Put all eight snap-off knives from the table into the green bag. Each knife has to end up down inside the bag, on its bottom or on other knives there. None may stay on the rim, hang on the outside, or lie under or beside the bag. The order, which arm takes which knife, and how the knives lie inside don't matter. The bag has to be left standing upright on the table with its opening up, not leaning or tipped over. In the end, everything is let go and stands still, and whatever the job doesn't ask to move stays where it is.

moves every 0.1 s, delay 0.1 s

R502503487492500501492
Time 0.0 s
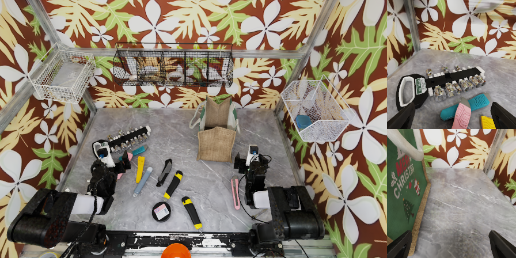C550 R567694374514529595599492488093 L412689373487514598599495514092

R504507474485499501492
R502508465478499502489
R499516461473498502492
R493528461466498503488
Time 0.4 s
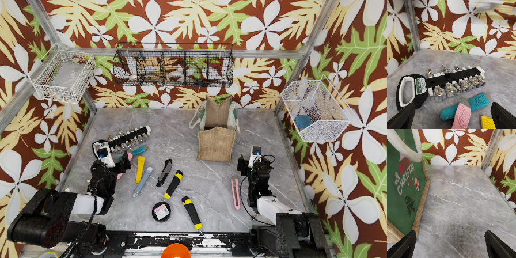C550 R568691368514536592599492488081 L412689373487514598599495514092

R489530461464498504492
R486526461464498504489
R483521461465498504492
R482516462466498504488
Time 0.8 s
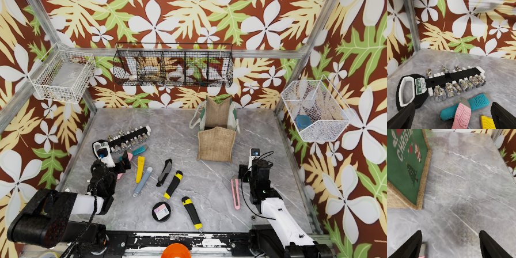C550 R565696359511563577599493492066 L412689373487514598599495514092

R482513462468499504492
R481512463468500505494
R482512463468501504500
R488509472476501503500
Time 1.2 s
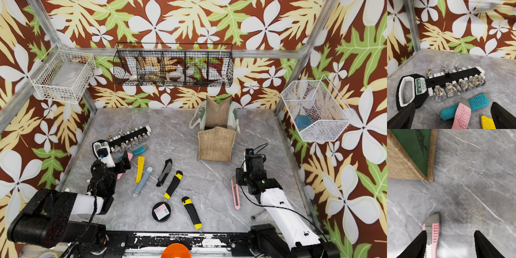C550 R559699351505583556600496497056 L412689373487514598599495514092

R489506474479501503500
R489504476481501503500
R487501479482501503500
R489498485487501502500
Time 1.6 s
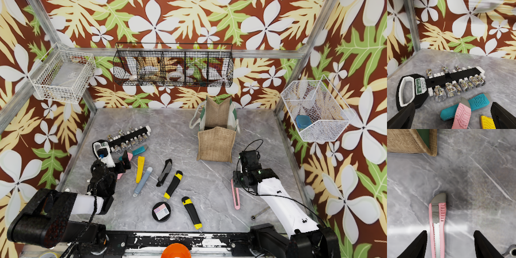C550 R555702345503593537600498497056 L412689373487514598599495514092

R492498486489501502500
R493498486489501502500
R492498487489500502500
R491498488489500502500
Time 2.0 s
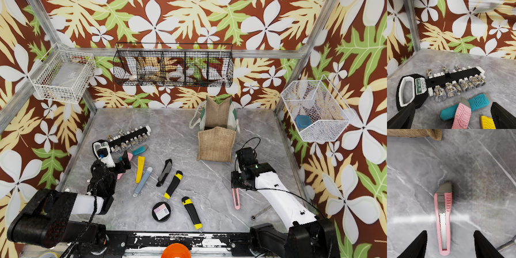C550 R553702342502596527600499496056 L412689373487514598599495514092

R491498488490500502500
R492498489491500501500
R494497491493500501500
R496497494495500501500
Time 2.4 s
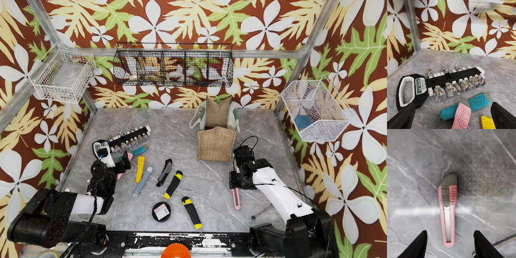C550 R551702340500598519600500496056 L412689373487514598599495514092

R498496495497500501500
R498496496
R499496497
R499496497
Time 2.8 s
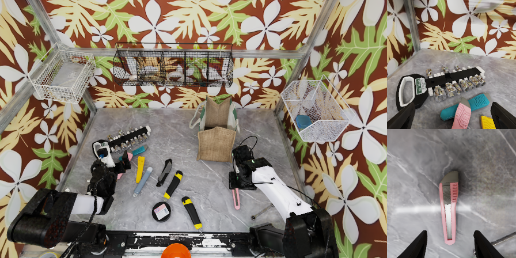C550 R550703339500599517600501496056 L412689373487514598599495514092

R499496498
R499498498
hold
hold
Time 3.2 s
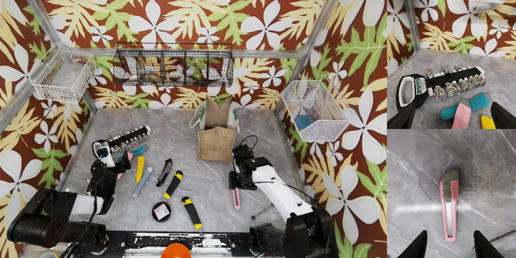C550 R550702338500599515600501495056 L412689373487514598599495514092

hold
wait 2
R499514501
R498528502500499500500
R498540501
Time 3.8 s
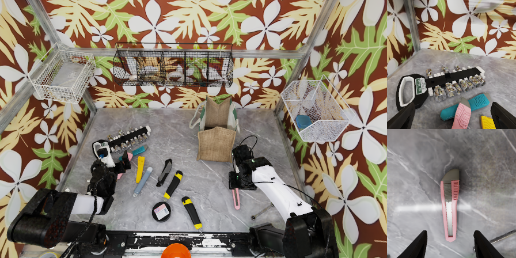C550 R550703338500599516600501496056 L412689373487514598599495514092

R499545500
R498536503
R498527506503499501500
R498520506504499501500
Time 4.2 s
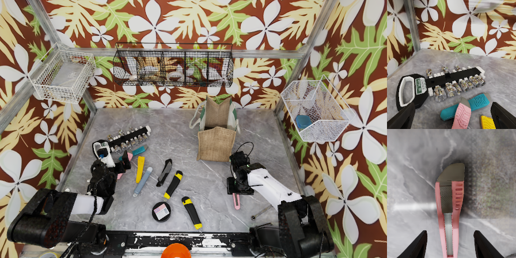C550 R550714337500599513600500496056 L412689373487514598599495514092

R499517504
R500513501
R501509499
R501508498
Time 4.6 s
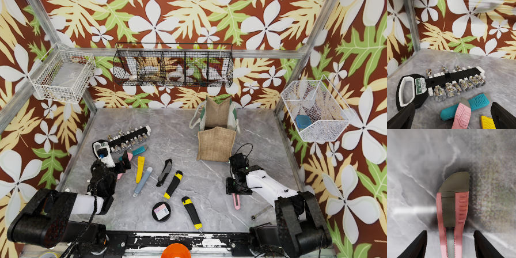C550 R549717339499599516600501497056 L412689373487514598599495514092

R502508496
R502508495
R502508494
R502506495498500499460
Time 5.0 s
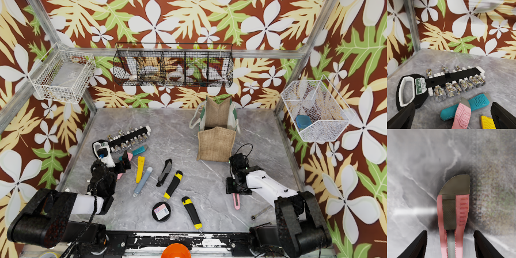C550 R549718339499599517600501497056 L412689373487514598599495514092

R501504498499500499460
R500501500500500500463
R500501500500500500473
R500500500500500500473
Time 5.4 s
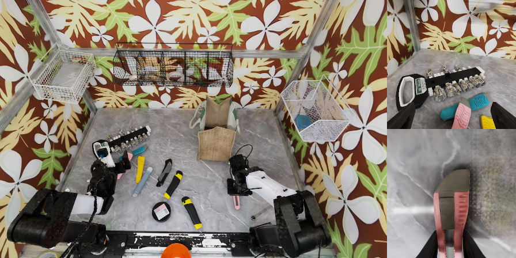C550 R549719338499599515600501497028 L412689373487514598599495514092

R500499500500500500473
R500485500
R500470500
R497448499500496500490
R493430501501492500490
R489437497501484500490
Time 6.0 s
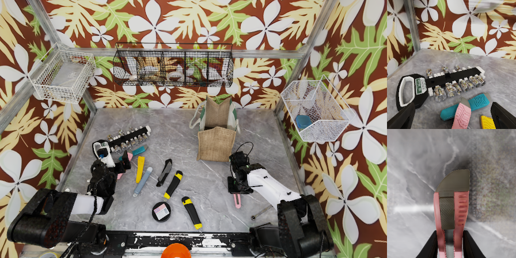C550 R549711339499599516600501498028 L412689373487514598599495514092

R487454488498479499490
R487476480495475498490
R485486481495473498490
R483490487498473499490
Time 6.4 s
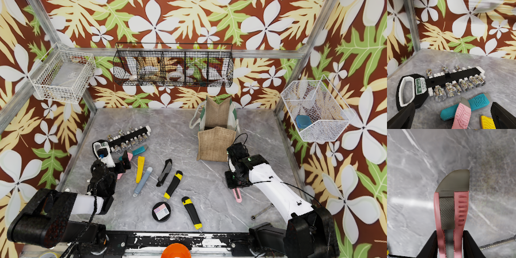C550 R544699338496599515598501518028 L412689373487514598599495514092

R481492492501472501490
R480497495501472501490
R479501496501472501490
R479507496501472501490
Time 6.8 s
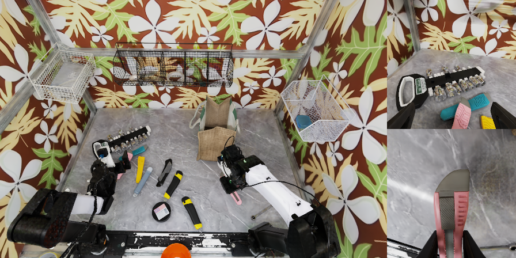C550 R538699335493599512590501544028 L412689373487514598599495514092

R479512496501472502490
R480520495501472502490
R481523496501474502490
R484517498502480502490
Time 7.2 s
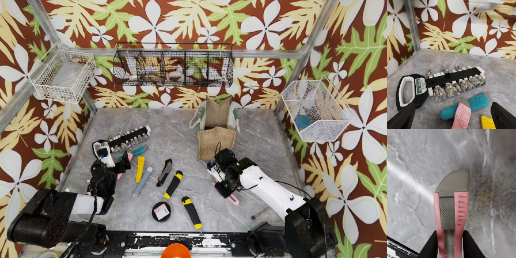C550 R532705333490599508574501567028 L412689373487514598599495514092

R488514501502486502490
R490511503503491503490
R492512502502493502490
R494511501501494502490
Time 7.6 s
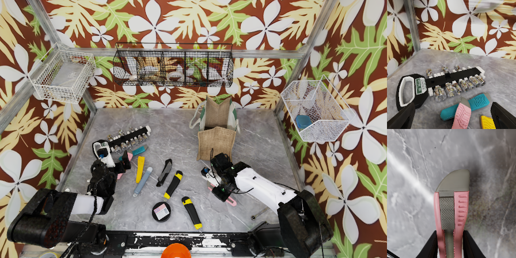C550 R529711333489599508564501577028 L412689373487514598599495514092

R494508502501495502490
R495507502501497502490
R496506501
R497506500
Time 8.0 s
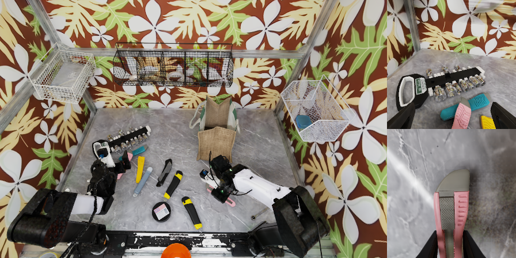C550 R528714333489599508561501579028 L412689373487514598599495514092

R497506500
R497504500
R497501500
R497499500
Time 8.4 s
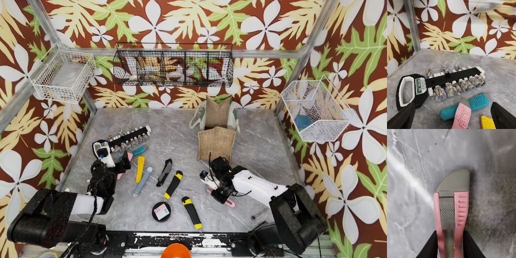C550 R528717333489599508561501579028 L412689373487514598599495514092

R497498499
R498498498
R498498498
R499498498
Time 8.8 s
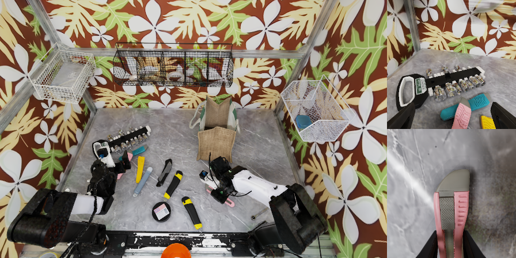C550 R528717333488599509561501579028 L412689373487514598599495514092

R499498498
R500498499
hold
hold
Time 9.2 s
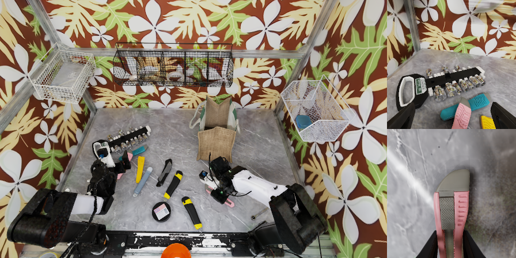C550 R527717333487599508560502580028 L412689373487514598599495514092

hold
hold
R499498502
R499498502
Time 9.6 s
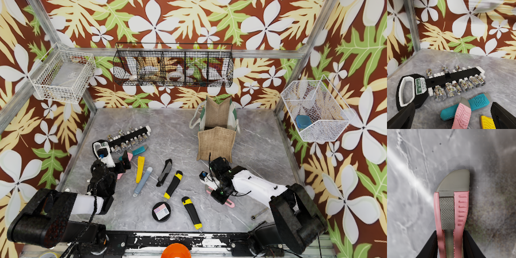C550 R528717332488599507560502580028 L412689373487514598599495514092

R499498502
R499497502501501501520
R499496502501501501520
R499495502501501501518
R499495501
R499484502500501500505
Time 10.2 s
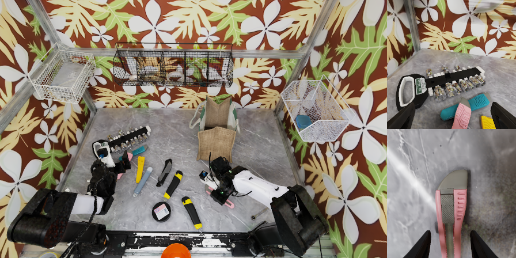C550 R528716332487599508560502580047 L412689373487514598599495514092

R499472502499501499505
R492468507496501494508
R488471509491501489505
R489484507488501485506
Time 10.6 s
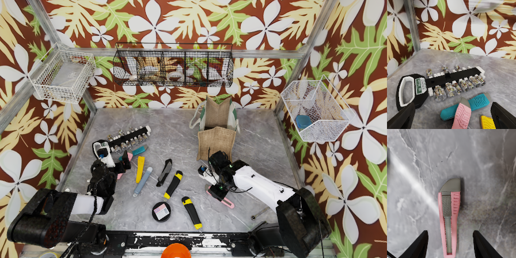C550 R524707336487599509560501580054 L412689373487514598599495514092

R496497502487502483500
R503503496488503483500
R505503496490503486500
R504502498492502488500
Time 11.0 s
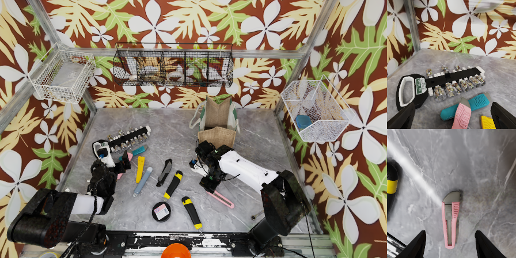C550 R519703339497600499559502581059 L412689373487514598599495514092

R503502500493502489500
R501503500493502489500
R501504501493502489500
R502504500494501490500
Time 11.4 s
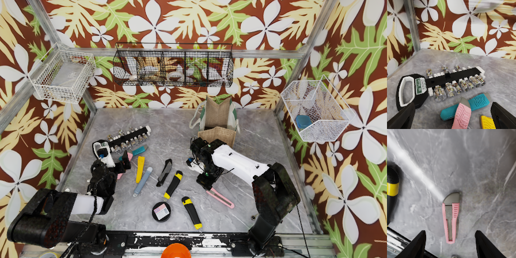C550 R517702341503600494560503580059 L412689373487514598599495514092

R504504498495501491500
R506505496497501493500
R507505496497501494500
R507506497498501495500
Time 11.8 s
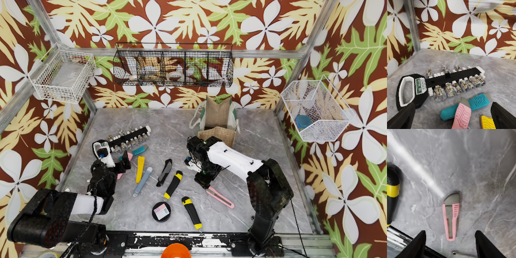C550 R517702341507599491560503580059 L412689373487514598599495514092

R506506498498501495500
R506506498498501495500
R505506498498501495500
R503504498498501497500
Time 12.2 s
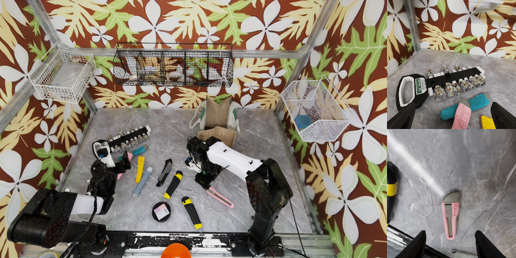C550 R518702341509599490560502580059 L412689373487514598599495514092

R501501499
hold
hold
hold
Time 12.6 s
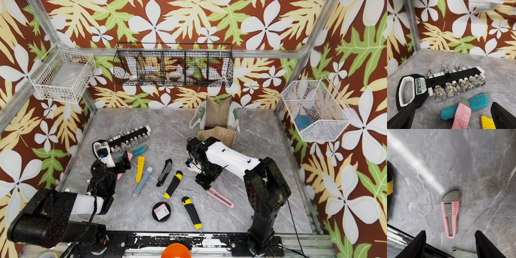C550 R518703340511599489561502579059 L412689373487514598599495514092

hold
hold
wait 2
R500513500496499493500
R500526499491498487500
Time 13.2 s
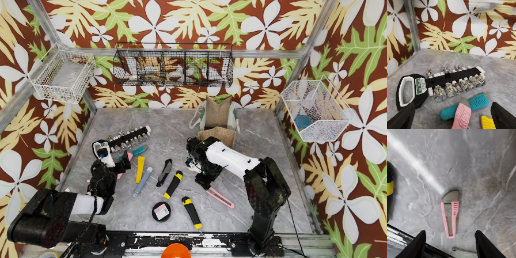C550 R518703341512599488561502579059 L412689373487514598599495514092

R500535499489498485500
R503537497490499485500
R505526497495500491500
R504518499498500495500
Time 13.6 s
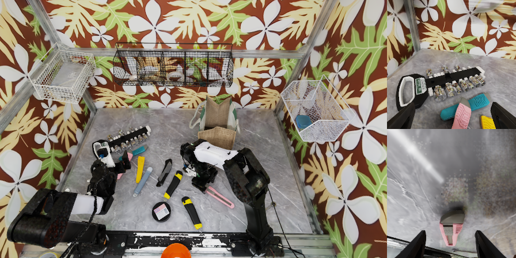C550 R517714340524595478560503580059 L412689373487514598599495514092

R503512500
R503512500501500500500
R503510499
R505507497
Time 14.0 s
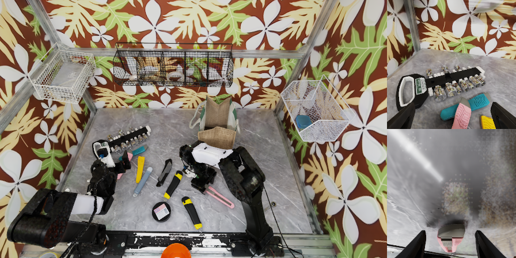C550 R517718341527594477560502580059 L412689373487514598599495514092

R505505497
R505505496
R506504496
R506504495
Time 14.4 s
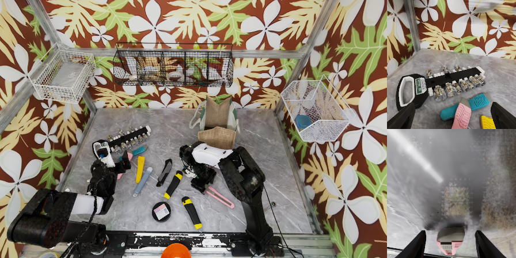C550 R517719341526594478560502580059 L412689373487514598599495514092

R505503496499500498460
R503502499500500499460
R502501499500500500460
R501501500500500500469
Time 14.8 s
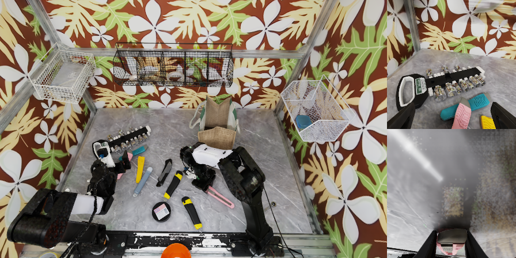C550 R518719340527593477560502580032 L412689373487514598599495514092

R501500500500500500469
R501499500500500500469
R501485499 L512504497493502503500
R501469499 L524507494486503506500
R501469499 L522505495487503506500
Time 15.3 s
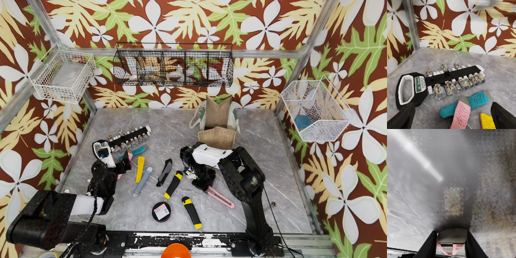C550 R518719340528593477560502580032 L414689372489517598599496512092

R500457503502499501490 L516508495485501507491
R499448506505498502490 L510517493482499508491
R500440506507498502490 L514517492481500508495
R501447504506498502490 L512511494485500506500
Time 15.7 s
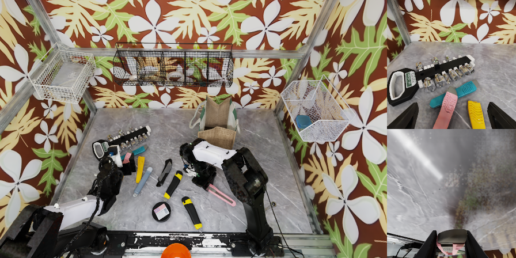C550 R518711341528593478559501580032 L422690370493528596600503506084

R503448505509496502490 L511510493485499506500
R504448506511494501490 L513511491483500507500
R503445509514492502490 L517508490483501507500
R502441514518491503490 L520507489482502507491
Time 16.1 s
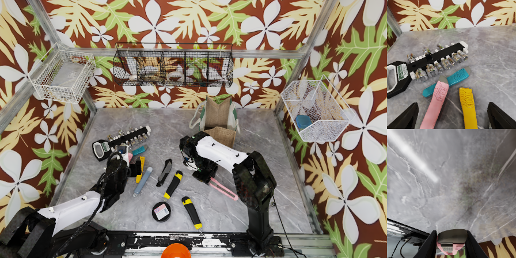C550 R519699343528595487557495582032 L428693368495542591599510500083

R502440517521490503490 L520509487480502507491
R503449515519492502490 L515510488481501507495
R503450517519492501490 L514512487480501507495
R503449519520492500490 L515513485479501508500
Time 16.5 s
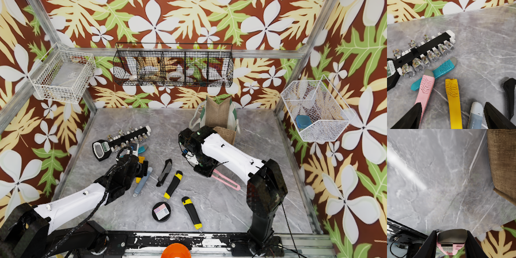C550 R519685347526596506552481584032 L437693366498556583599515492074

R501451519520493500490 L515511486481502507500
R501447521521493501490 L517509486482502506500
R501444522522494501490 L516510484481503505500
R502443523522494501490 L519510484481504505500
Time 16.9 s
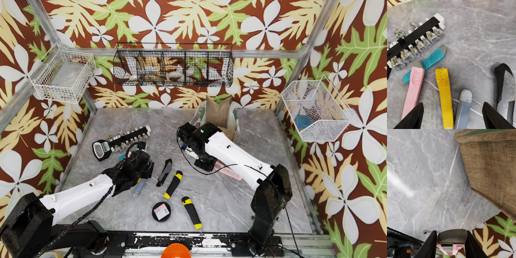C550 R519675353527594522546467582032 L444695363497569572597519485071

R501441523523495500490 L520509484481504504491
R502440522522496500490 L519509484480504504491
R501439523523496500490 L519509484480503503500
R502450518518497500490 L513507486484502503500
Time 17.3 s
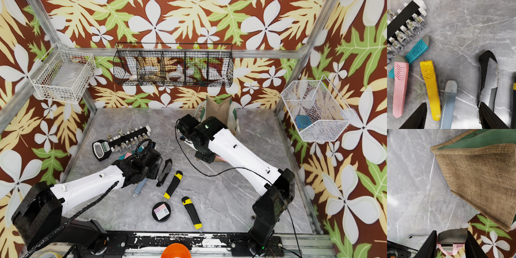C550 R519663358527589537543454578032 L450697360498579561595519478062

R502451518517498500490 L513507484484502503500
R501449519518498500490 L514507484484503503500
R500444524520498501490 L518506484482503502500
R500455520516499500490 L514505486485503502500
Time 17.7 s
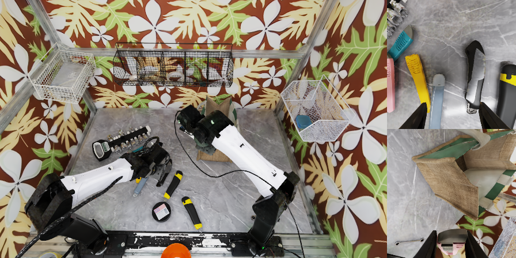C550 R520649365526581553541441570032 L457698357499588548594517471062

R499458524515500500490 L514505485484502502500
R498458527515501501490 L515506483483503502500
R499453531517501502490 L519506483481503502500
R502459525515501502490 L514505484484502502500
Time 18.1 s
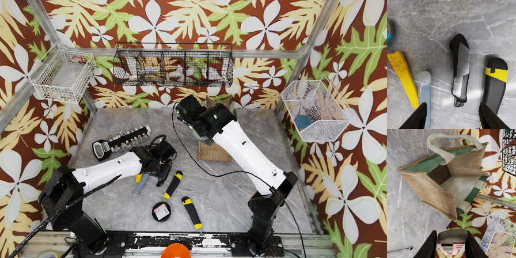C550 R518639371525574563540433563032 L463699355500593536593513465062

R503461529515502504490 L516505482482503502500
R501462534515502506490 L519506479479503502500
R498465534515502508490 L519506481480503502500
R498467538516503511490 L519506479479503502500
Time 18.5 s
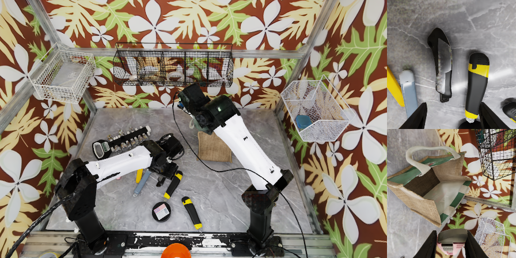C550 R518630379524568569542428556032 L471701353502598522591507460062

R497469541516502514490 L517506476477502503500
R495470548517503520490 L511504480482501503500
R494473549517502523490 L503503482487501503500
R492476538514501520490 L494501484491500504500
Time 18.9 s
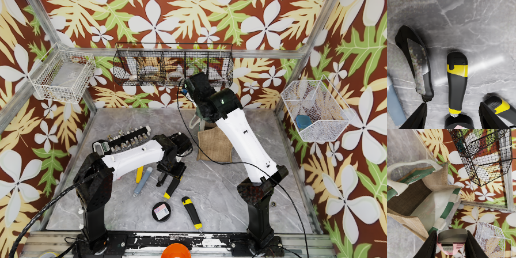C550 R520627390521563574551428547032 L478702350503600507590500457062

R490479532513501521490 L494500488494500504500
R490481529512501522490 L495500491495500503500
R492482528511502522490 L496500493496500503500
R494484526510502520490 L497500494497500502500
